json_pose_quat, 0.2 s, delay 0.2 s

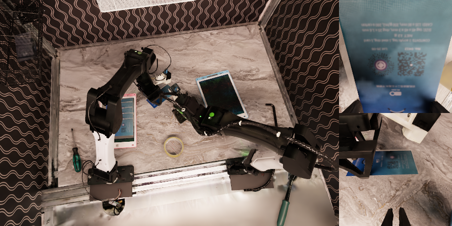R 264 -7 138, 60 34 -73, 53 -85 3, 9. L 317 93 80, -33 -25 -91, -75 -52 41, 75. Camera -25 36 918, 31 -1 -95, -7 -100 -2
{"right": {"position": [0.264, -0.007, 0.138], "rotation": [0.087, -0.891, -0.263, -0.360], "gripper": 0.009}, "left": {"position": [0.317, 0.093, 0.080], "rotation": [0.192, 0.868, -0.449, -0.088], "gripper": 0.075}}

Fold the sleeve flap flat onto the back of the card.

{"right": {"position": [0.316, -0.003, 0.139], "rotation": [0.121, -0.864, -0.271, -0.407], "gripper": 0.000}, "left": {"gripper": 0.062}}
